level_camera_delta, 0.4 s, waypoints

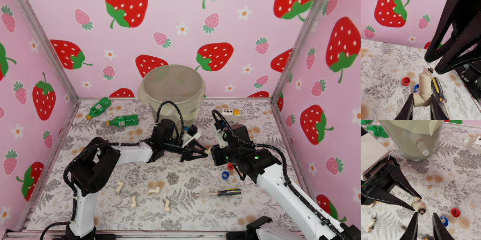R 126 681 423, -32 72 61, 93 11 35, 23. L 86 727 440, 97 19 -16, -11 -23 -97, 23. Camera 875, -1 76 64, 100 1 0

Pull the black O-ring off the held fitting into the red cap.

R501492496507485488499 L500500500500500500490
